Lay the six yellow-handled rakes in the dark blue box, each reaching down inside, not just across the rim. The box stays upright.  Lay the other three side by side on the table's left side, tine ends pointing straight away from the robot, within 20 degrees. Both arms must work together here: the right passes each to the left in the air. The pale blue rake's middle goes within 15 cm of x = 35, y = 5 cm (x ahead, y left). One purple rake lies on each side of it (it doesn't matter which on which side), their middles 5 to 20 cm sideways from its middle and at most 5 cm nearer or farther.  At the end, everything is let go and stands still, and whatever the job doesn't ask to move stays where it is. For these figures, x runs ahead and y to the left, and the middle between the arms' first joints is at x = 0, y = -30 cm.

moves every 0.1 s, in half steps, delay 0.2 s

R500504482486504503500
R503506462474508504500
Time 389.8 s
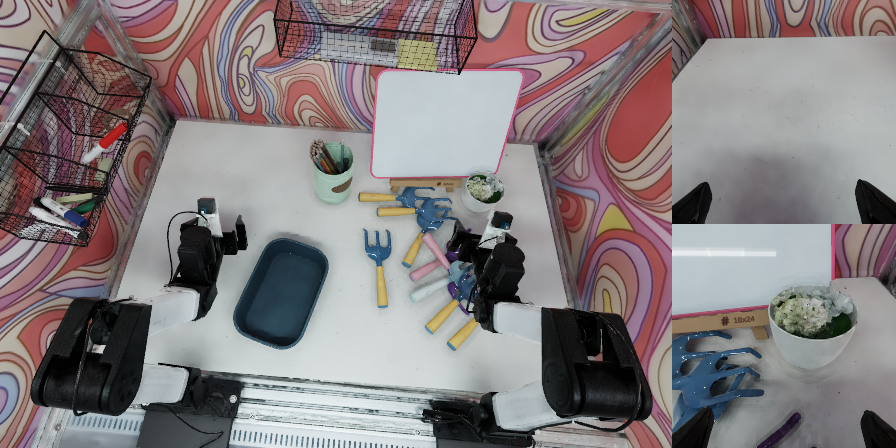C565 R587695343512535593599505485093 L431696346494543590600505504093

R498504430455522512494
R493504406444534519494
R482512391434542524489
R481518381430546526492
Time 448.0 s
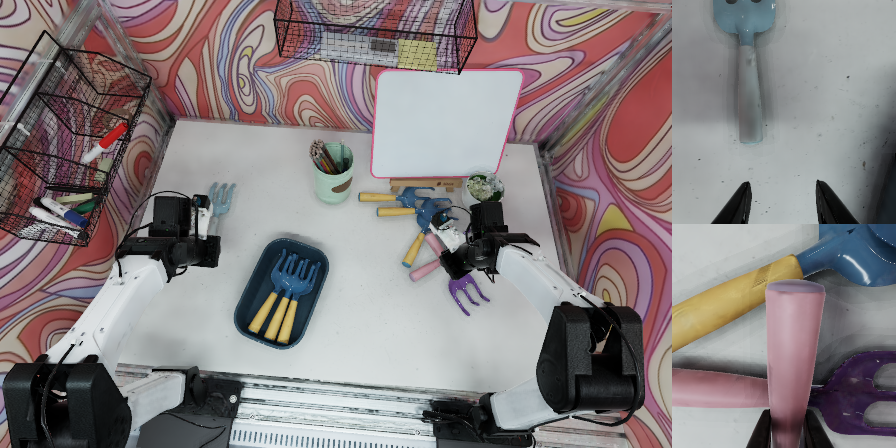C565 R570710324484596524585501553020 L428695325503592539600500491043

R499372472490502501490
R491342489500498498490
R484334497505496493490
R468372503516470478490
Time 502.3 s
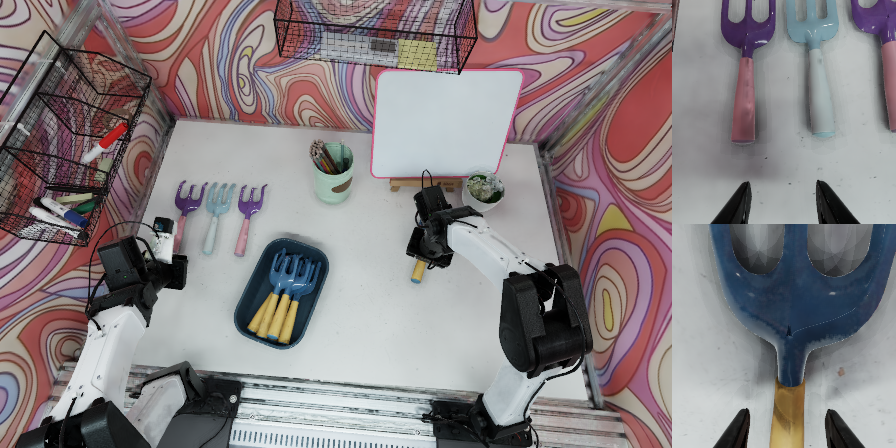C565 R557713328505599511593500462047 L410696320499578563599509491043

R502512496
R500506498
hold
hold
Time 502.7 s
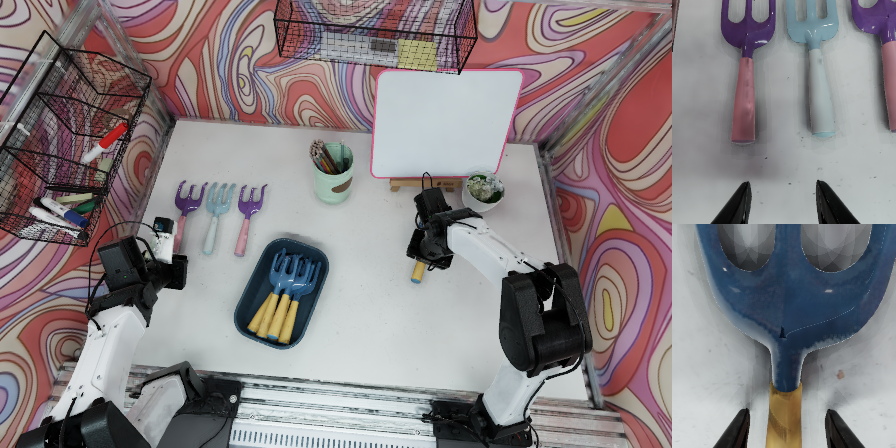C565 R558715328505599510592499461047 L410696320499578563599509491043

hold
R500500500498500500460
R500500498498500500460
R500500498498500500473
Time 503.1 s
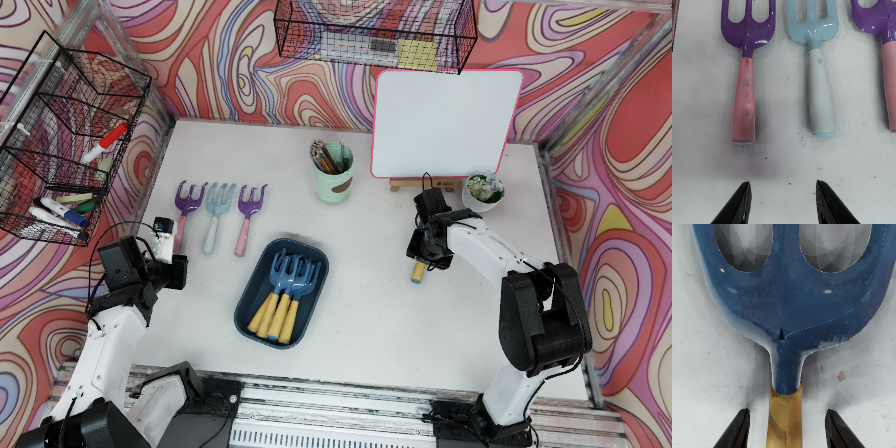C565 R558715328505599511592500461028 L410696320499578563599509491043

R500500498498500500481
R500500498498500500481
R500500500498500500481
R503478488492500499490
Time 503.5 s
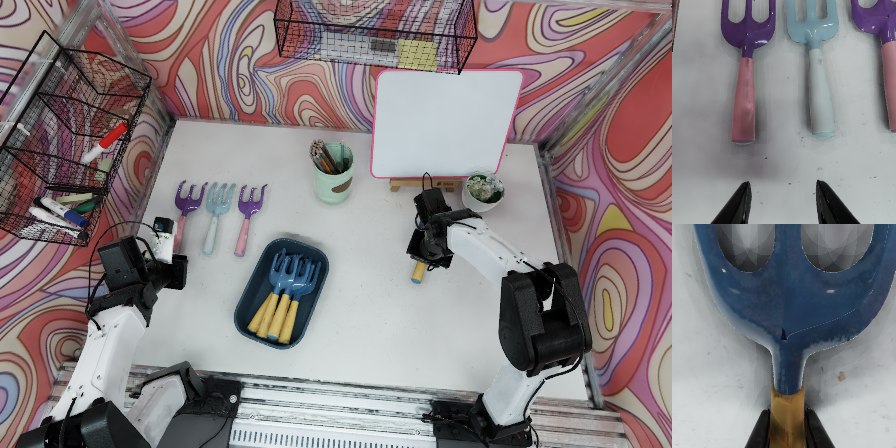C565 R558715328505599511592500461021 L410696320499578563599509491043

R506454475488500497490
R506412473488502497490
R506376479492502499490
R483352490504504500490
R463340491512506501490
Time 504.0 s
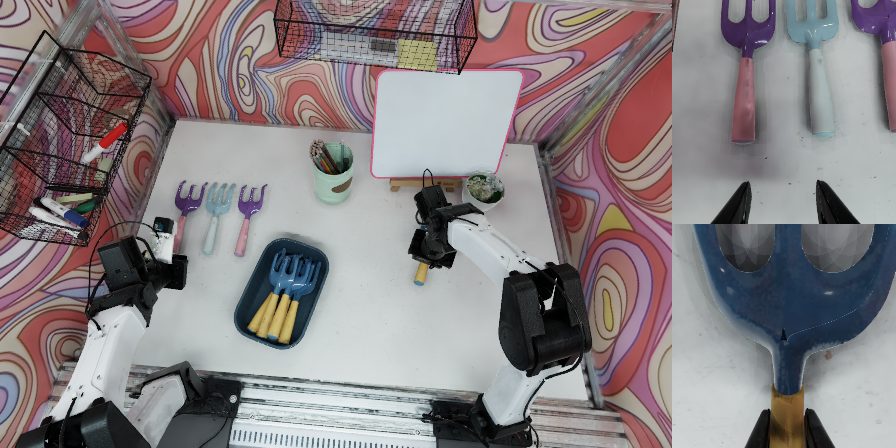C565 R558709325507600503592495461021 L410696320499578563599509491043

R428374477518506500490
R396412461518502498490
R370452440516500497490
R361468434516502497490
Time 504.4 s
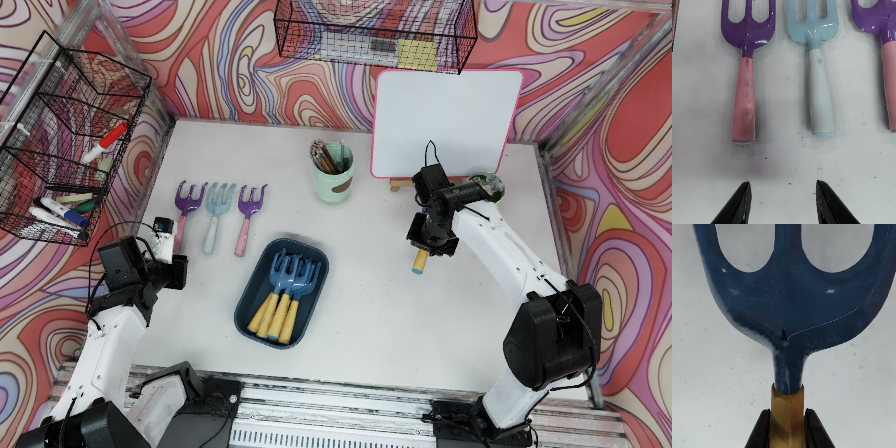C565 R548691325506599509591498460021 L410696320499578563599509491043

R361472434518504498490
R363476434518504498490
R366478438518504496490
R364482442516504495490
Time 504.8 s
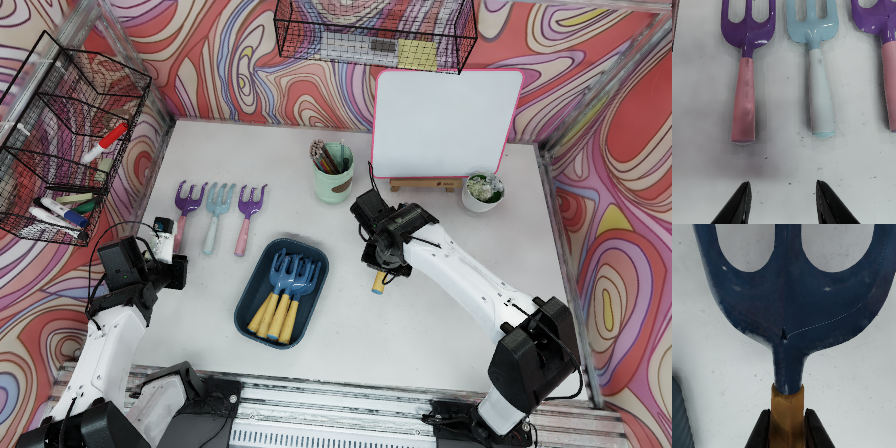C565 R524691312507599513594498465021 L410696320499578563599509491043

R364492442513502493490
R370494438513500491490
R376492439513500493490
R380488443513498493490
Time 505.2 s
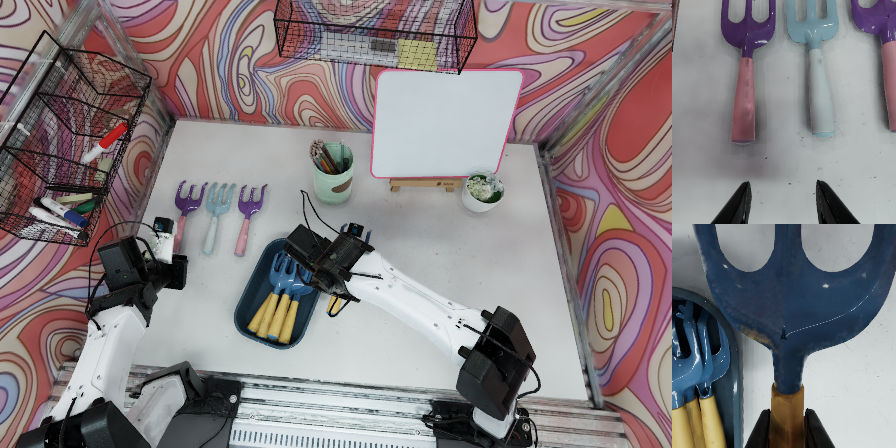C565 R498691301508598519595498470021 L410696320499578563599509491043

R404488459512498497490
R425488475512498499490
R469488489510500497490
R494484501508502495490
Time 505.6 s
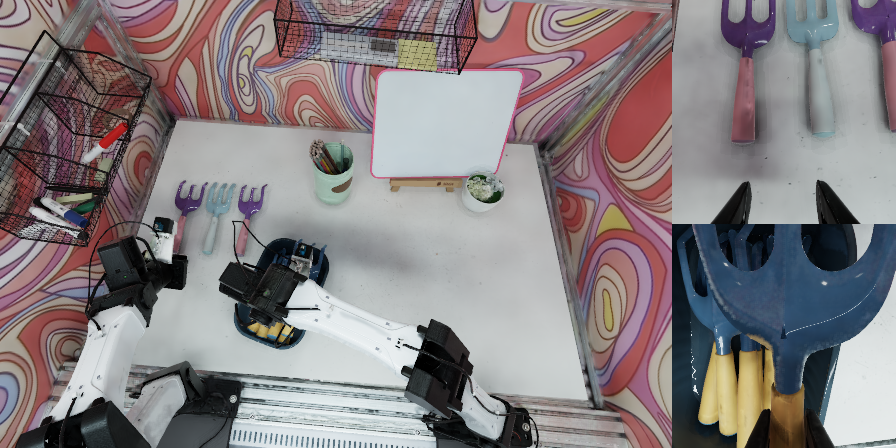C565 R477692292506597523597500474021 L410696320499578563599509491043

R509484505508502495490
R509484505506500495490
R507488505506500497490
R505488506506500497490
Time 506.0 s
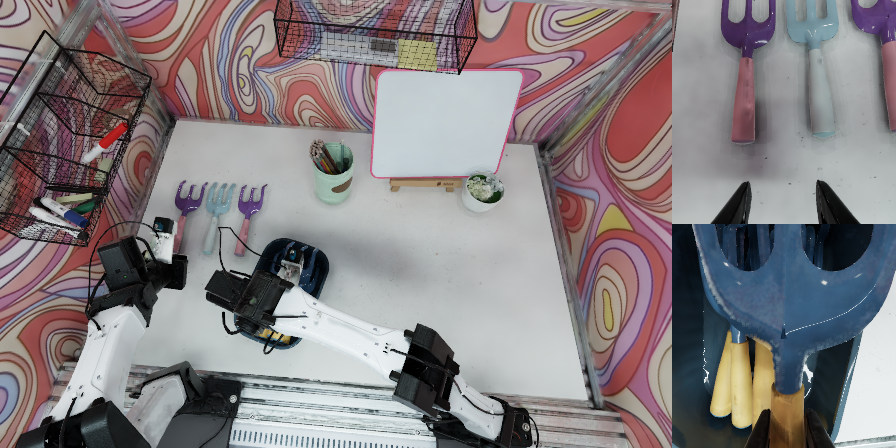C565 R476691292507597524596500473021 L410696320499578563599509491043

R503488506
R502490504
R500494502
hold
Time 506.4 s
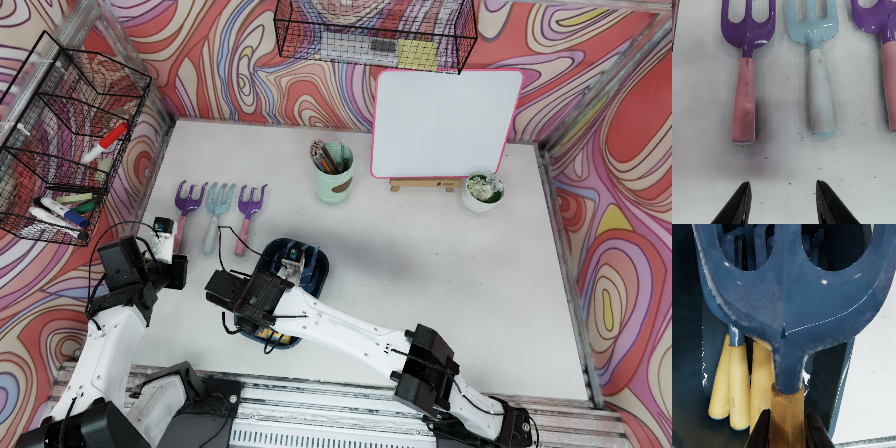C565 R476690292508596526596499473021 L410696320499578563599509491043

hold
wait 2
R490516503503498506490
R481536508505498510490
R485558507505498508490
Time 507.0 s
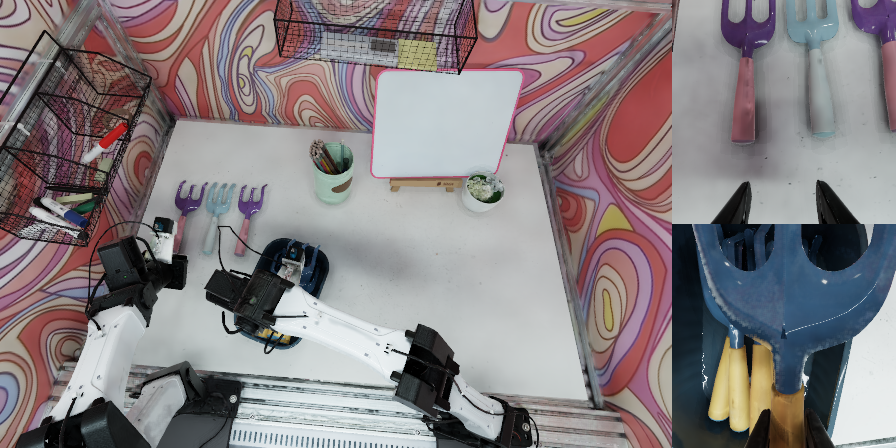C565 R477690293508596526596499473021 L410696320499578563599509491043

R488562505505498508490
R490548503505498508490
R492536503505498506490
R490520503505498508490
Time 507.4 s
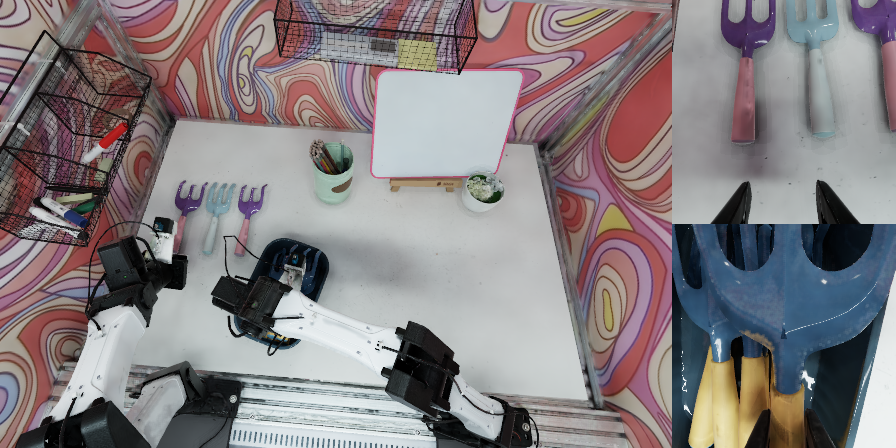C565 R478702292510596526596497473021 L410696320499578563599509491043

R492514501503498506490
R496510500502498504519
R498504498500498504519
R506502495500498500516
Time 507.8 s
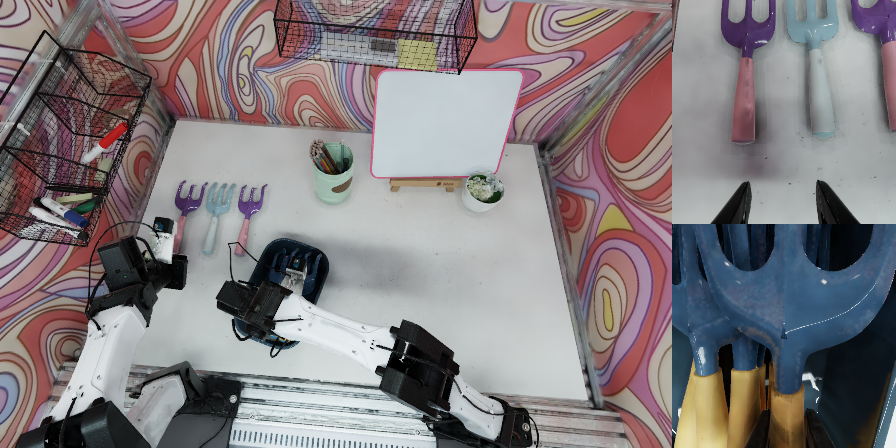C565 R477705293509596527596498473022 L410696320499578563599509491043

R511498493498498498500
R515466491497498494500
R521436488495498492500
R521394488498498496500
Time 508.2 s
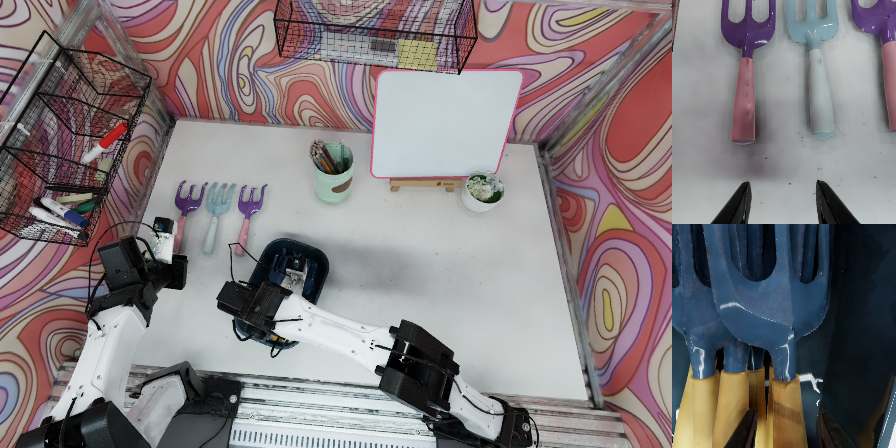C565 R478705293510596527596497473038 L410696320499578563599509491043

R517368490500498502500
R545380482503498506500
R568396474503498510500
R608420456503498508508
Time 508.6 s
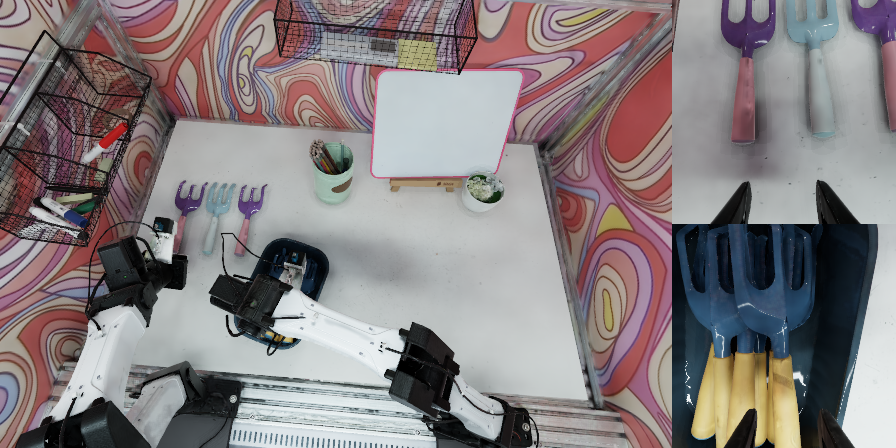C565 R478691293510596527596498473038 L410696320499578563599509491043

R626440450501498506508
R609462458500498504507
R582474470
R541488488
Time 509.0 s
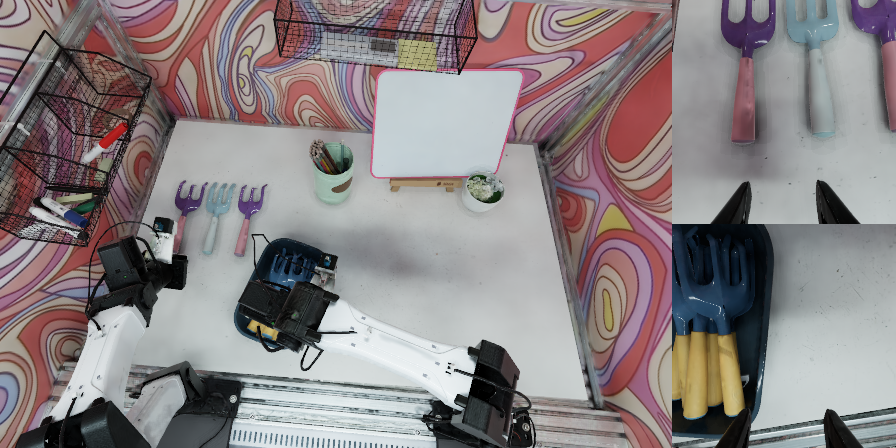C565 R498680284510596527596497473047 L410696320499578563599509491043

R518498496
hold
hold
hold
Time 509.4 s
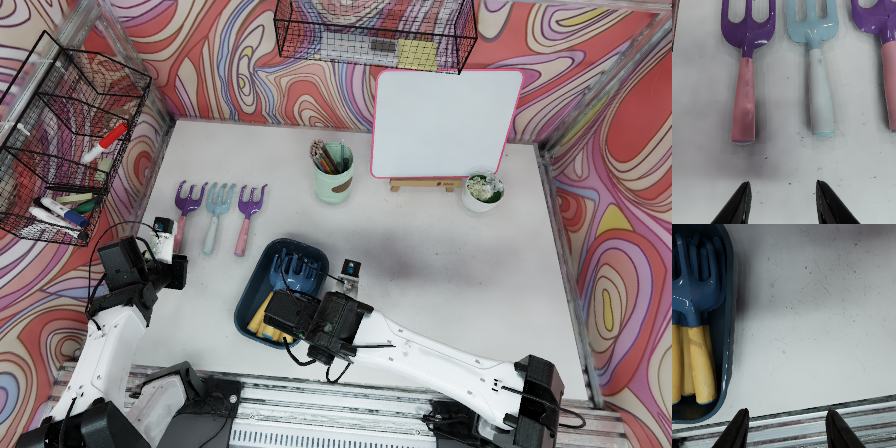C565 R503679282509596527596499473048 L410696320499578563599509491043

R504500502
hold
R502496500
R500494500
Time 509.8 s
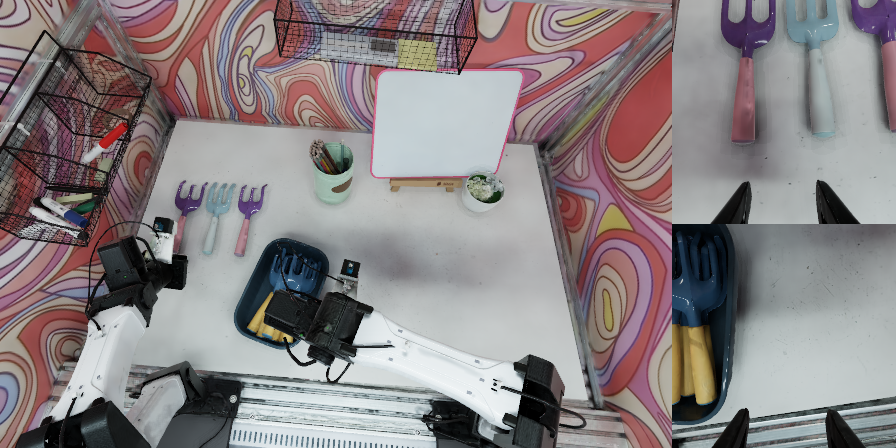C565 R503680282509596527597499474048 L410696320499578563599509491043

hold
hold
hold
hold
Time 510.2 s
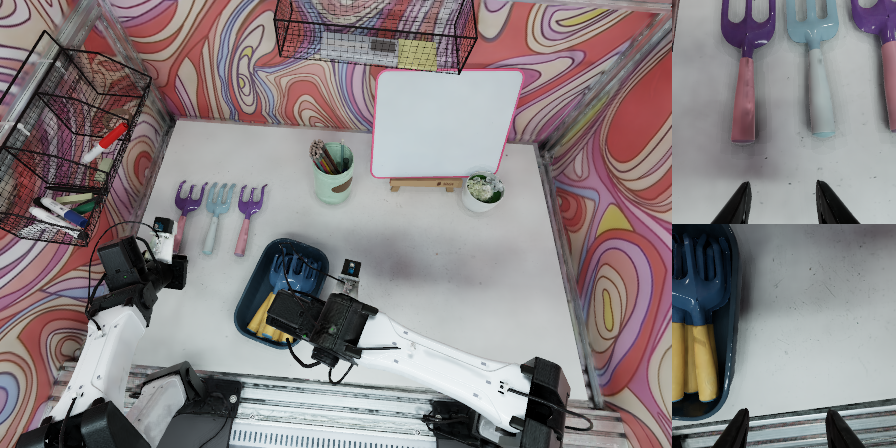C565 R503678282507596528597501475048 L410696320499578563599509491043

hold
hold
hold
hold
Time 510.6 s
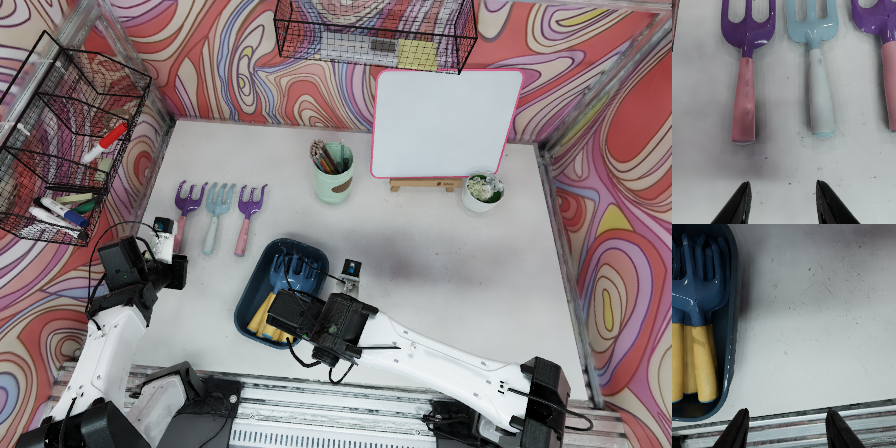C565 R503679282507596528597500475048 L410696320499578563599509491043

hold
hold
hold
hold
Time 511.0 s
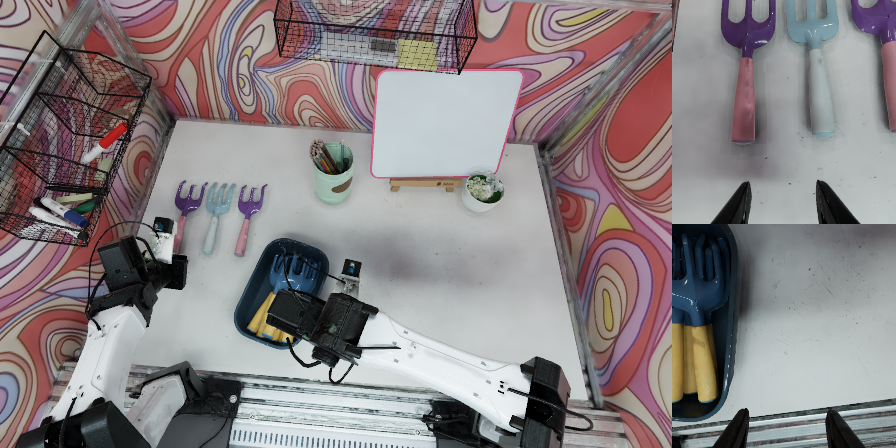C565 R503679282507596528597500475048 L410696320499578563599509491043

hold
hold
hold
hold
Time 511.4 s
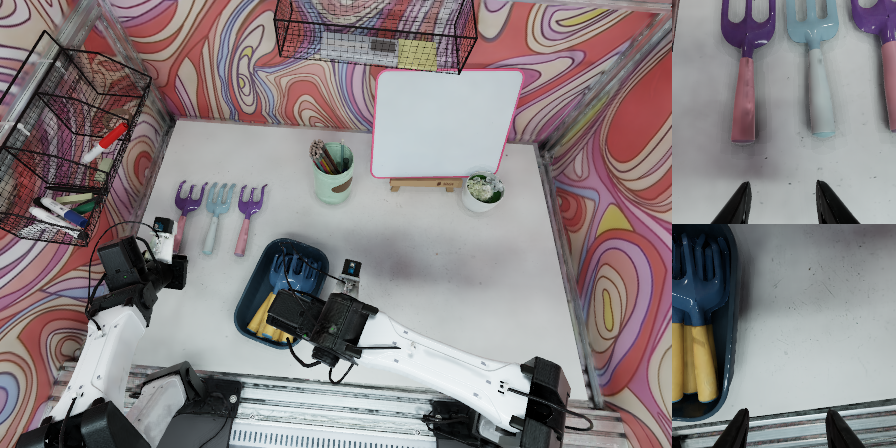C565 R503679282507596528597500475048 L410696320499578563599509491043

done
